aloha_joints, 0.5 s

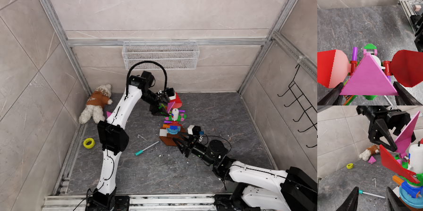R joints 47 68 20 46 -7 12, 245 -27 223, 61 79 -4, 77 -60 -22, 42. L joints -22 129 140 -84 46 67, 393 16 251, -10 -75 -66, -99 11 2, 75. Camera -122 67 897, 64 -1 -77, -1 -100 0
[-0.379, 2.260, 2.440, -1.467, 0.809, 1.170, 0.80, 0.813, 1.186, 0.342, 0.800, -0.118, 0.214, 0.45]

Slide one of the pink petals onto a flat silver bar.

[-0.377, 2.174, 2.254, -1.337, 0.804, 1.158, 0.65, 0.813, 1.186, 0.342, 0.800, -0.118, 0.214, 0.46]
